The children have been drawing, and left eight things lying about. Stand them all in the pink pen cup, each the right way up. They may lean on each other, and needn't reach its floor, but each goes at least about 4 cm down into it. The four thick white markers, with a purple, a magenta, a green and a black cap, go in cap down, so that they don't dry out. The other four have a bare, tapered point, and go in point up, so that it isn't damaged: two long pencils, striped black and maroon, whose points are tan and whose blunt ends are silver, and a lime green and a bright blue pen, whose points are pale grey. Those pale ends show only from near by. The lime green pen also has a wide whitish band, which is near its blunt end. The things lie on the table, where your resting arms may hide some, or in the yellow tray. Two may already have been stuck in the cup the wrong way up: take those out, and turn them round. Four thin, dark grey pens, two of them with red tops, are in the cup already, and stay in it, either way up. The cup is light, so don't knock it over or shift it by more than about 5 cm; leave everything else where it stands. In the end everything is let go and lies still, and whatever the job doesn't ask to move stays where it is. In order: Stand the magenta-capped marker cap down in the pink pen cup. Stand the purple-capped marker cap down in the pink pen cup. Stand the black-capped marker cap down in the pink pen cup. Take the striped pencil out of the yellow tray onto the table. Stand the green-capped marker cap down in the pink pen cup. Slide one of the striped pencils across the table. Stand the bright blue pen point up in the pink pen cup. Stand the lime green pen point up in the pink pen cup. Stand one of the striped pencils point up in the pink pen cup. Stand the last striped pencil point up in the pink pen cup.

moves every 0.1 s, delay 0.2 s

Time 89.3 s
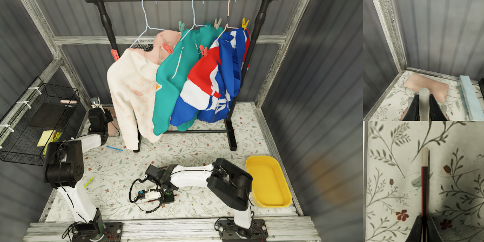C550 R472722316476597494478501598008 L384678422466521592594504534012

L495512495
L495512494
L495511494
L495512494
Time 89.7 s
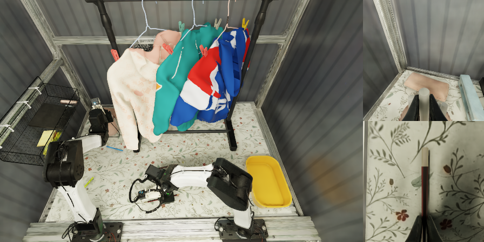C550 R472722316476597494478501598008 L384679422465521591594504534012

L496511495
L497509497
L498503499
L498498500
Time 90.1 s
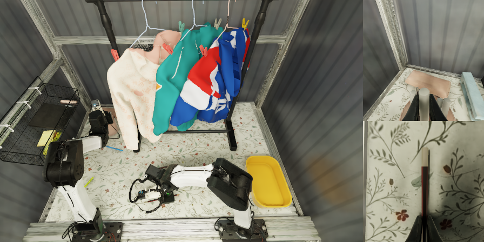C550 R472722316476597494478501598008 L384682420465522591593505535012

L499497500
L499497500
L500498500
L500498500
L500498500
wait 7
R501500500500500501514 L500499500500500500514
R500500500500500501514 L500499500500500500514
R501500500500500500512 L500498500500500500512
hold
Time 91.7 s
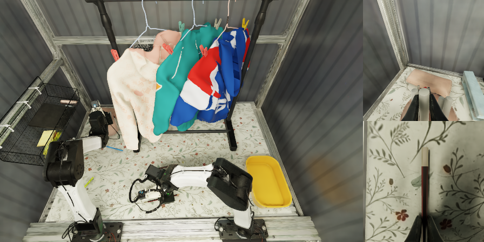C550 R472722316477597494478501598015 L383682420464522591593505536018

hold
hold
R500495499 L502494495
R500489498 L504489490501500500500
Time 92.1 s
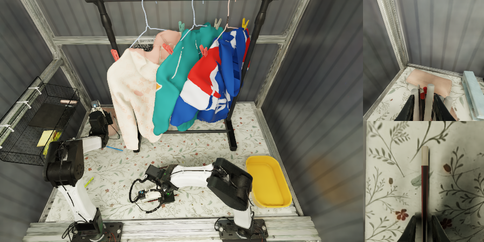C550 R473722316477597494478501598021 L383682420464522591593505536024

R500481504500501501506 L509484478499499498500
R498473511501502502506 L513478467497497496500
R495471514502502504500 L514479468497497495500
R495472525503504505500 L513493470493494491500
R499475534503506504500 L511515473487491487500
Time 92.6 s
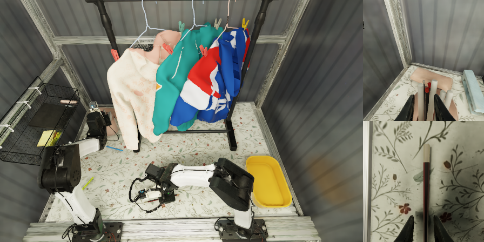C550 R473719317478597494479501598027 L383677414462522590592504538024

R499481529503505503500 L507527478485492488500
R498485533504505504500 L506531480484491487500
R498489535504505504500 L504527481486490487500
R497490534504504505500 L505518484489491488500
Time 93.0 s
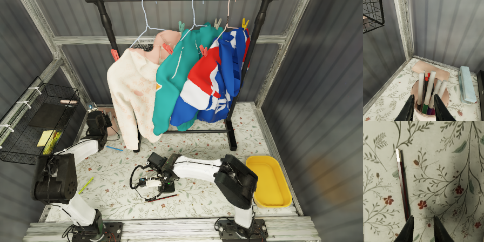C550 R473713326474597498486498599027 L386677407459533585590499544024

R497492541505506505500 L506515485490490487500
R496496543505506505500 L506516485489489486500
R494498538505505505500 L505513487490490488500
R493500537505505505500 L506520485488488487500
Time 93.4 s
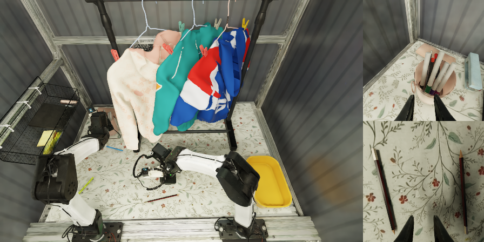C550 R474710336471596503493495600027 L386685403456548576585495553024

R494501536505504504500 L506529483486487485500
R493500532504503504500 L507536481483485483500
R493500528504503504500 L507543480480484482500
R493500518503501503500 L509544479479484482500
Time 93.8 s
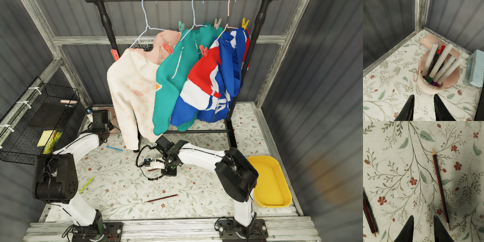C550 R475710346468594508500492600027 L387688400455559567577488562024

R492501511502500502500 L511543479479484482500
R492501508 L511541477479483482500
R493501507 L511538477479483482500
R494501507 L509534475479483482500
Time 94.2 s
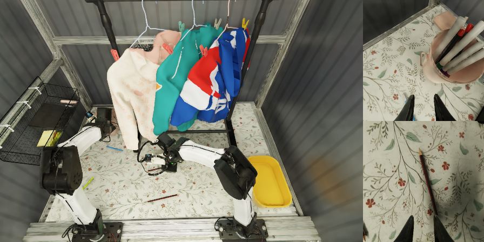C550 R475710350467594510503490599027 L388697397457575550564487575024

R494501507 L506531474479483481500
R494501506 L502526473479483482500
R497501504 L497521473480483483500
R498500502 L498517474482486486500
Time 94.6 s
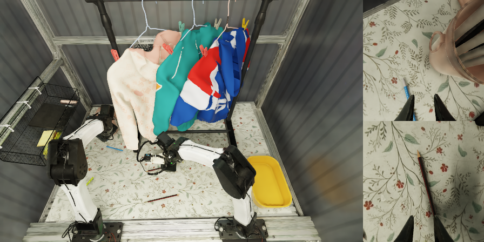C550 R474710351466594511502490599027 L390704395464587533550488586024

L500514475484489488500
L501513476485491489500
L499511478485491489500
L498511480486491489500
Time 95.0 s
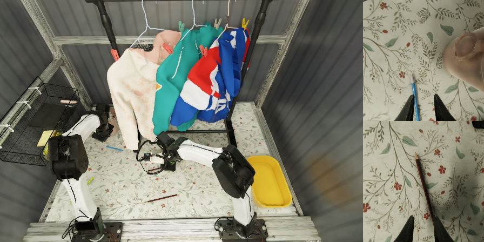C550 R473710352466593511502489599027 L388707392472594519537492592024

L499510481487493491500
L503510481488495493500
L506509483490497495500
L506508485491498497500
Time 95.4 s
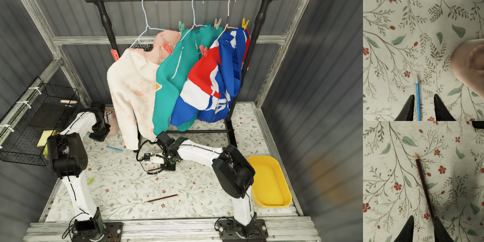C550 R473710352466593511502489599027 L385707390479597513530494595024

L505508487492499498500
L504508488492499498500
L504507489493499498500
L503504492495500499500
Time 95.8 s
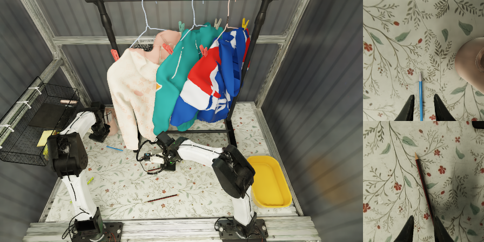C550 R473710352466593511502489599027 L386708389480598509528497596024

L502501495
L501499498
hold
hold
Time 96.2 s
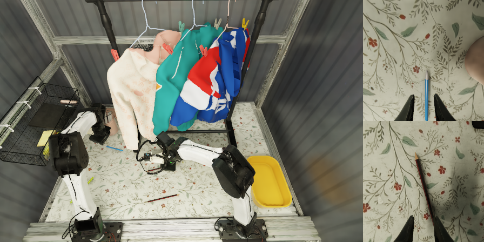C550 R473710352466593511502489599027 L387709386482598504527502596024

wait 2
R498509505 L501510502
R496517510 L502518504
R495522513 L502524504
R495520512 L501528502
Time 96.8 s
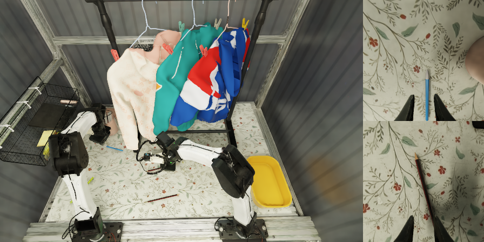C550 R473711353466593511502489599027 L386710386482598504527501596024

R495511510 L502524500
R495507507502499502500 L502519501
R496506504502499502500 L502516501
R497508502 L501516500
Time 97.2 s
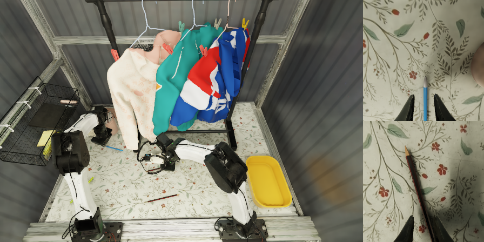C550 R472718356468594511503490599027 L386715387482598503527502596024

R499511500 L501518498
R501511499 L501515497
R503513497 L501515498
R504514496 L501515498
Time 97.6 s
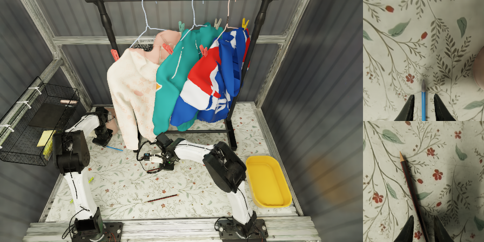C550 R470719357465593512503488599027 L387718388482598504527501596024

R505513496 L501514498
R505512495 L501512497
R505509495 L501509497
R505508495 L501508496
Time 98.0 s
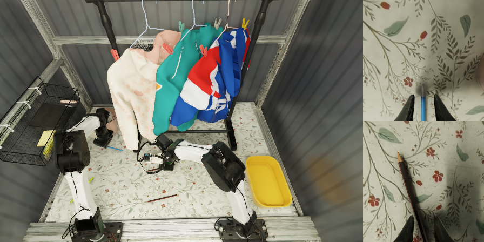C550 R470720358465593513503487599027 L387720388482598505527501596024

R505508495 L501508496
R505508495 L501506497
R504507496 L501503499
R502504498
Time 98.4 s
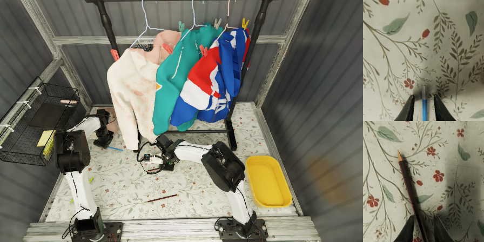C550 R470721357465593513503487599027 L387722387482598504527501596024

R502503498
R502503498
R502503498
R502503498 L501502499
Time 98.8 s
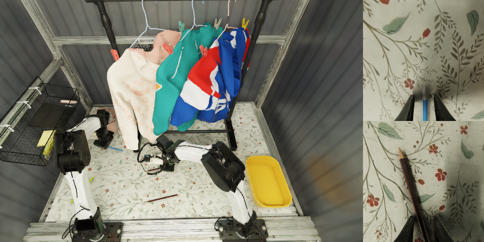C550 R471721357465593512502488599027 L387722387481598504527501596024

R503503498499500499473 L501502499500500499476
R502503498499500499473 L501501499500500499476
R502502499500500499489 L500501496499499499491
R503502498499500499492 L500501495499499499495
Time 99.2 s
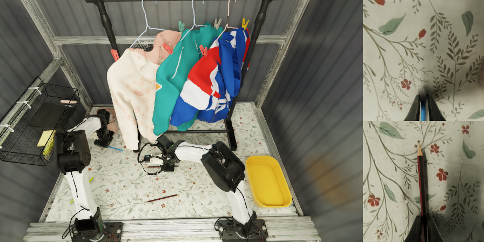C550 R471722357465593512502488599009 L387722388481598506527500596007

R503502498499500499492 L500501495499499499495
R503502498499500498492 L500501495499500499495
R501494499 L499494497
R500486501500500499492 L499487498
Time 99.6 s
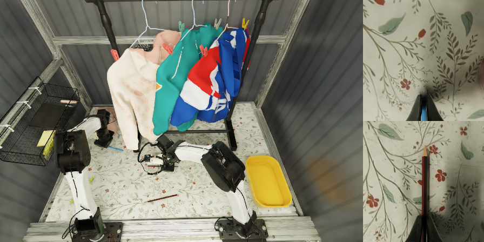C550 R470722357464593512502488599008 L387722388481598506527499596006

R503471497501501500492 L501471494498503501495
R506459493502503500492 L503455491498506504495
R512453483503510501492 L506451489500512507495
R516450478505517504492 L509449488502517511495
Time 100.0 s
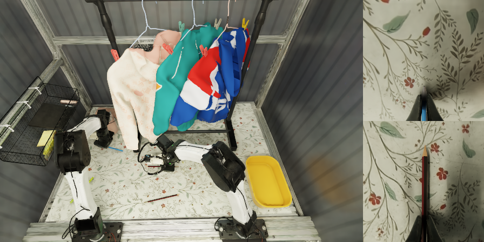C550 R472721356467594511502490599008 L387721387481598503528502596005

R510458481505516505492 L505456491504515510495
R505465489504521506492 L503464490504517512495
R502471498504526506492 L501469492506519513495
R503475499503530505492 L499466497509521514495
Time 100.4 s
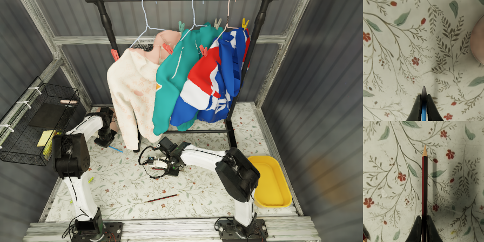C550 R478712348470594514512489599008 L392712383476597506540505591005

R501473500503531506492 L496457506514522515495
R499473503503532507492 L492449516519522515495
R500475503503533507492 L488448519521521515495
R501477504503534507492 L487447522522520515495
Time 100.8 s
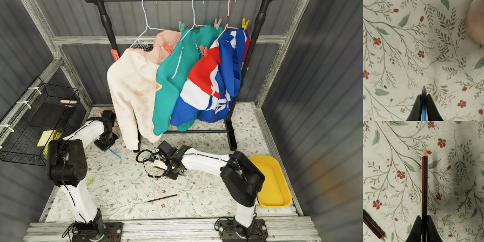C550 R481710345476595520535489593008 L394708379468594514557507582005

R500477504503534507492 L487447524523520516495
R499477505504534508492 L488446526524519516495
R498476506504534508492 L489445526525518517495
R497476507505534509492 L490442528526517517495
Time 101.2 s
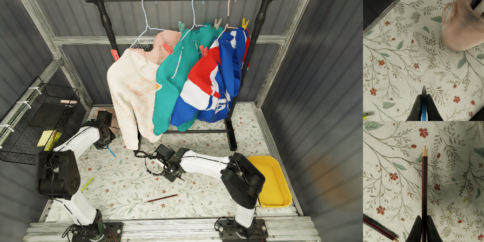C550 R483710344483595525560489579008 L392700381463586535571502570005

R496475508505534509492 L491440528527516517495
R495476509505534509492 L492438528528515517495
R494478509505533509492 L493437527529515517495
R495482508505533508492 L493435526529514517495
